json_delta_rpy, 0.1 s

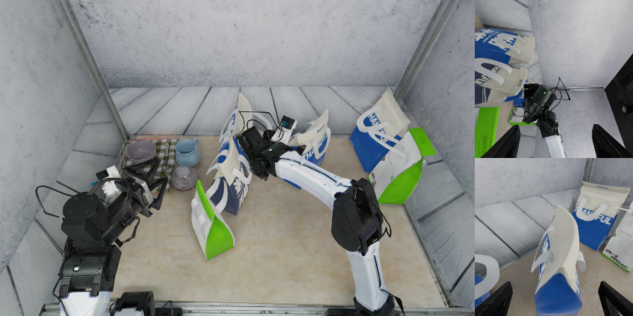R 474 -125 255, 74 -63 -24, -65 -76 0, 91. L 240 233 383, 88 -47 -1, 1 0 100, 70. Camera -142 41 870, 66 1 -75, 1 -100 -1

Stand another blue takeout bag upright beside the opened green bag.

{"right": {"position": {"x": 6.8, "y": -4.9, "z": -11.2}, "rotation": {"roll": -0.1, "pitch": 0.0, "yaw": 0.2}, "grip": 1.00}}
